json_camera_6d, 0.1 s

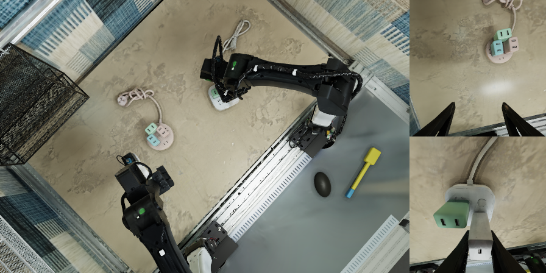R 94 -153 944, 4 9 100, 89 -46 1, 31. L -167 137 838, -13 -13 98, 85 -53 4, 77. Camera 1011, 0 -8 -100
{"right": {"position": [0.094, -0.153, 0.944], "rotation": [-0.457, -0.885, 0.093, 0.889, -0.458, 0.006], "gripper": 0.031}, "left": {"position": [-0.167, 0.137, 0.838], "rotation": [-0.518, -0.836, -0.182, 0.846, -0.532, 0.038], "gripper": 0.077}}

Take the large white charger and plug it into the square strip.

{"right": {"position": [0.094, -0.152, 0.949], "rotation": [-0.449, -0.889, 0.088, 0.893, -0.450, 0.013], "gripper": 0.000}, "left": {"position": [-0.167, 0.137, 0.838], "rotation": [-0.517, -0.836, -0.182, 0.846, -0.531, 0.038], "gripper": 0.078}}
